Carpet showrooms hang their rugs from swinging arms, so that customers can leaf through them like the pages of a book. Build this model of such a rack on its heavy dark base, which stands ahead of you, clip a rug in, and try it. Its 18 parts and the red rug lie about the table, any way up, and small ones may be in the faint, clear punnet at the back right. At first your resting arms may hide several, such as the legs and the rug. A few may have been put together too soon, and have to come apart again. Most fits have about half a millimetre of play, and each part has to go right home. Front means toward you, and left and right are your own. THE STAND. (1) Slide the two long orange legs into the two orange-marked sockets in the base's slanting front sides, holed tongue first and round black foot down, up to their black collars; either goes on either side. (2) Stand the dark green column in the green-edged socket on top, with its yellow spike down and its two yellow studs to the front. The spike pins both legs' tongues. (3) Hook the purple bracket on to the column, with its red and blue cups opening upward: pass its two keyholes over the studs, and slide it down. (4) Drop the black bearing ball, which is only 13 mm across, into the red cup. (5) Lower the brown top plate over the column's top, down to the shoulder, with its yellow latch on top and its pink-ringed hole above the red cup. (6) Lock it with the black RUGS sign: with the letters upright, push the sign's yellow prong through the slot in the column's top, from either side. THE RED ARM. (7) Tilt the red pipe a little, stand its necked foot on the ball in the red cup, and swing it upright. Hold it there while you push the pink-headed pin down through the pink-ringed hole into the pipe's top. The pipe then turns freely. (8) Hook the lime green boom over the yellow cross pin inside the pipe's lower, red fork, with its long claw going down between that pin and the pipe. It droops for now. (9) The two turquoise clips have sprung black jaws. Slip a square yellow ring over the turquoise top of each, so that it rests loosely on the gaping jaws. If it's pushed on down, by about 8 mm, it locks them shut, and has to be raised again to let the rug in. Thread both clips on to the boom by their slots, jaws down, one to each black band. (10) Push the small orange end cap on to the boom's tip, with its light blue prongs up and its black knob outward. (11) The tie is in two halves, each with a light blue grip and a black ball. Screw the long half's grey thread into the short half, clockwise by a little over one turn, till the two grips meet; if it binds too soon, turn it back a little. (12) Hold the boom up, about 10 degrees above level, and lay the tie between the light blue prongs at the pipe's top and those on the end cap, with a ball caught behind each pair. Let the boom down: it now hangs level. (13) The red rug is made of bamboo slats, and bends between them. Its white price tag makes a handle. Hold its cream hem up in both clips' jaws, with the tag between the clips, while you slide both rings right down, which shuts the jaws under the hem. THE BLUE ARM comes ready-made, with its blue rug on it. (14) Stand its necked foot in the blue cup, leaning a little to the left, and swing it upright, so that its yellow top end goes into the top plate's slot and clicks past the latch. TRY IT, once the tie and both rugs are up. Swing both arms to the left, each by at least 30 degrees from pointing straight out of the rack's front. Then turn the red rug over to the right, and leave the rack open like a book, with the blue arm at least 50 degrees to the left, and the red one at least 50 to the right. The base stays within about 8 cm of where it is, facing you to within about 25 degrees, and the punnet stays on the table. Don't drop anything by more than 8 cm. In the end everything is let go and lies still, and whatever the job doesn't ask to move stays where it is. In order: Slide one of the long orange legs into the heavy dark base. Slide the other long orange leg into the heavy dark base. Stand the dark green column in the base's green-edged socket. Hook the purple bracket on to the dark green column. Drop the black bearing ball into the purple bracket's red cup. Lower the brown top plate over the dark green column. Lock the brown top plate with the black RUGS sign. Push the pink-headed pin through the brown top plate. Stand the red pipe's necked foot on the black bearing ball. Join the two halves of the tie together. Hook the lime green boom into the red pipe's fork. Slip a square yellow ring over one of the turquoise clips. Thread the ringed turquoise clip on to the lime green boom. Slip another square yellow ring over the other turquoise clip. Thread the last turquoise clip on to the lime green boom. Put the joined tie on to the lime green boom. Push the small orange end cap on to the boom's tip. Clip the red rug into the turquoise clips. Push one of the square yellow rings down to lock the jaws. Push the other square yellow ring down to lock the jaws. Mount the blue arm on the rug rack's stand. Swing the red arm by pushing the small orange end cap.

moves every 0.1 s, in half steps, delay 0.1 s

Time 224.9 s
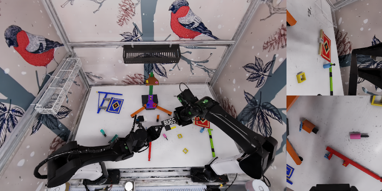C549 R545669346472593524532533411033 L522669336572526565544411487022

R453494468487484520490 L531450518509506484500
R450494464486482522490 L528450515509506484500
R447494463485482524490 L526448511509506484500
R445494462485482524490 L526448511509506484500
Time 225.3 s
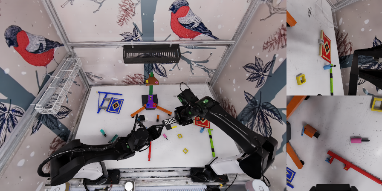C549 R546669347474593526531533411033 L523670337571526565544411487022

R445494462485482524490 L524448511509506484500
R445492462485482524490 L524448511509506484500
R445492462485480524490 L524448511508506486500
R445494462485480524490 L524448511508506486500
R445492462485480524490 L525448509509506484500
R445492462485482524490 L509444495509506484500
R445492462485480524490 L496440480508506486500
R445492462485480524490 L494440480508506486500
R450494464486482522490 L486446478508504486500
R460496471488486517490 L487462476507504490500
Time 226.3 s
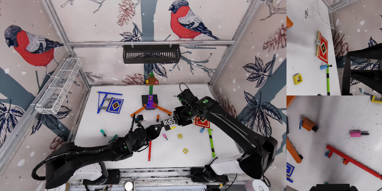C549 R543668345468592522532532411032 L521665336573523565541410486022

R478498486494492508490 L481480474504504495500
R495500498 L483486479
R502502505 L482490485501502498523
R506504507 L485494489500500500523
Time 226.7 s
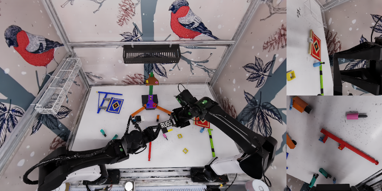C549 R538668341461591515535530411032 L519662332575518564537409483028

R506504507 L483496488499500502513
R506504507 L486496487
R505504504 L483496488
R505504504 L485498489
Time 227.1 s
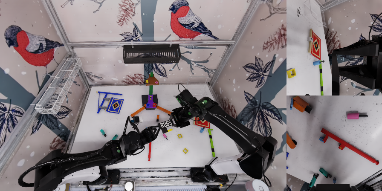C549 R538668341460591516535530411032 L517661330575519563537409483045

R505504504 L490500493
R503502503 L495498498
hold
hold
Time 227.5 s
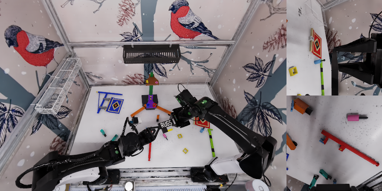C549 R539668342462591516535530411032 L515661329575519563538409483045

L498496499
L498496499
L498496499
hold
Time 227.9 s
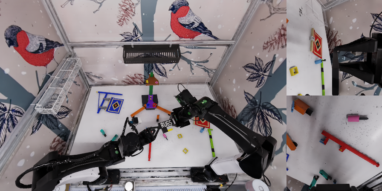C549 R539668342462591516535531411032 L515661329575520563538409483045

hold
hold
hold
L515504516
L530508531501500498500
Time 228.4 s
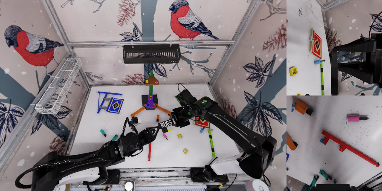C549 R539668342462591516535531411032 L515661329575519564538409483045

L543508541
L547490543503500493500
L538464532507502485500
L533462528507502485500
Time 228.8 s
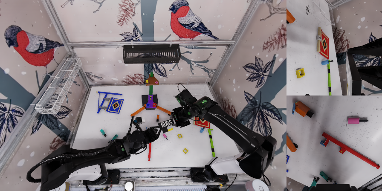C549 R539668342463591517535531411032 L520668333573524563542410486045

L530464527508502488500
L530468527507502490500
L525470522507502490500
L523472521506502492500
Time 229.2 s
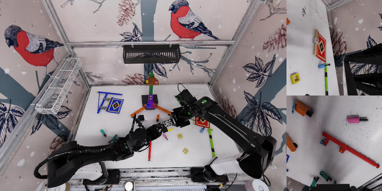C549 R539668342463591517535531411032 L523667336574523564540410486045

L523472521506502492500
L525472522506502492500
L520474518506502492500
L516474514505502494500
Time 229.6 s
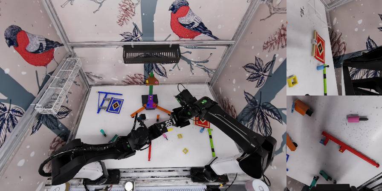C549 R539668342462591517535531411032 L525667338574522564540409485045

L510472511505502494500
L509472509505502494460
L507474508505502494460
L507476508505500494475
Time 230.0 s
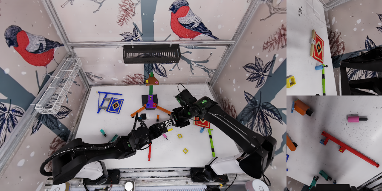C549 R539668342462591516535530411032 L526665338575520563538409484017

L500494509503498499492
L500494509503498499492
L500494509503498499492
L500492509
L500494509
L501494507
L501494507
L501494507
L501494507
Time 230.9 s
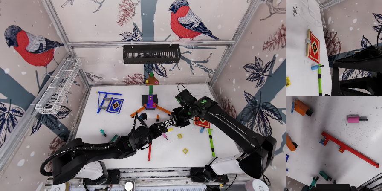C549 R539668342462591516535530411032 L527664338576519562536408483008

L501492507
L500492504
L500494504
L498494504
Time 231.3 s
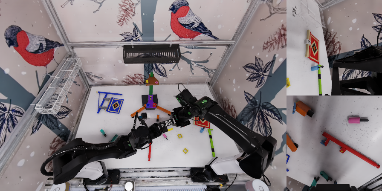C549 R539668343462591517535531412032 L527664338576518562536409482008

R499502497 L498496504
R499502497 L498496504
R499502497 L498496504
R497502497 L498496504
R499502497 L498496504
R499502497497500501514 L499496502
R497502497497500501514 L499496502
R497502497497500501513 L499496502
R502504496 L502502495
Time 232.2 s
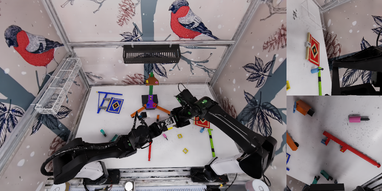C549 R539668343462591517534531412045 L527663339575518564537409483008

R510486493 L502502495
R516468490 L502502495
R517438497506498496500 L502502495
R519422506513498495500 L502504495
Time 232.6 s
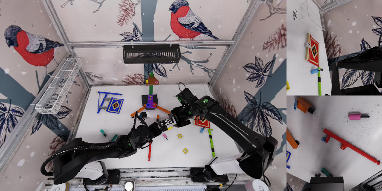C549 R539665342461590517534531411045 L527663340574518564537409483008

R517442510514498493500 L503504493
R506464525518496489500 L475498502508508501493
R496482538523496482500 L449494512520512505493
R483478556531496481500 L424492518528516506493
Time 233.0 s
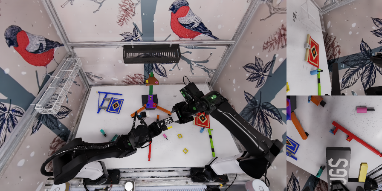C549 R539654342459589522535537414045 L525663341574517565536409482008

R479474567536498483500 L423478516535520505493
R478472573538498484500 L432466509539526506493
R476468577541500486500 L440462506541528507493
R483474567536500488500 L461472494532528506493
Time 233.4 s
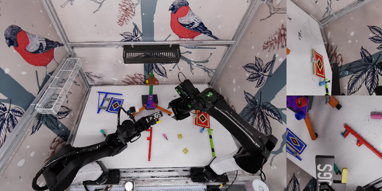C549 R534650348462587531541545421045 L510660349574509567538412470008

R482474569536500488500 L468470494530528507493
R481470571539500487500 L466468498530528507493
R474462578541500486500 L454456510533526508493
R479470567536500488500 L469456501531524505493
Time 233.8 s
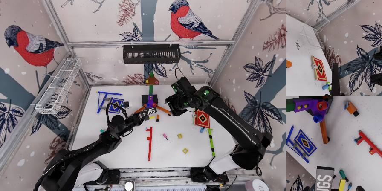C549 R530646354465584541544554428045 L500656354578503563538417458008

R480468570537502490500 L479444502531526505493
R479466572538502489500 L479436508532526506493
R474458578542500488500 L468432523534524507493
R478464569537500490500 L477450516528520506493
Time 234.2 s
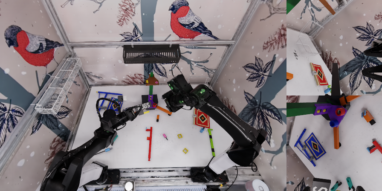C549 R527642360466579551548561437045 L493648359581497558536424446008

R478466569538502489500 L485452513526522505493
R477462571540502489500 L486450516525524507493
R469454578544500489500 L475438531530522507493
R478462569537502490500 L480448520526518505492
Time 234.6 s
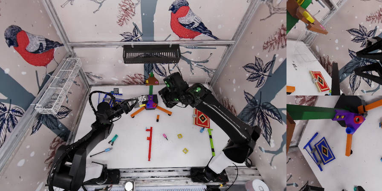C549 R522638366467573560552567447045 L488640366584491553533431436008

R478458569537502490500 L487450518525518507492
R475454570539502491500 L490450522525520507492
R471450575543502491500 L483440538528518506492
R476460564537502490500 L485454528522514505492
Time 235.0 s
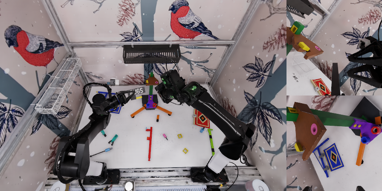C549 R518633373468566568555572457045 L484631373587486546530440426008

R477458566539504491500 L491458529520516505492
R474452567541504492500 L493456534522518505492
R471446575543502491500 L490448551526516505492
R476454564538504493500 L493464536520512505492
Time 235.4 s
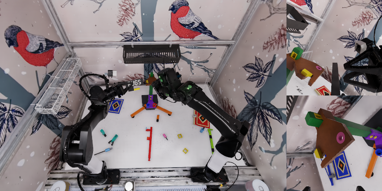C549 R514629379468557575559575468045 L482623381590482540527452417008

R487464549528504495500 L501470538522514505492
R498474534521506496500 L507472547526518505492
R500478529516508498500 L507472558526516505492
R501482527514508498500 L518490563528516506492
